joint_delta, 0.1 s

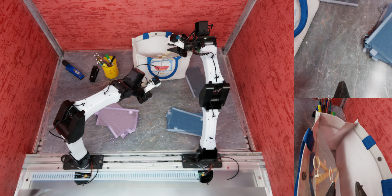R joints 1 133 139 -57 -55 -72, 542 -153 258, 34 81 -47, 90 -15 40, 27. L joints -42 103 79 -28 16 20, 323 -45 140, 26 -59 -77, -92 -40 0, 0. Camera -142 -30 982, 47 0 -88, -1 -100 -1

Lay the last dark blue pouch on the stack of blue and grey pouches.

R461476490458464461508
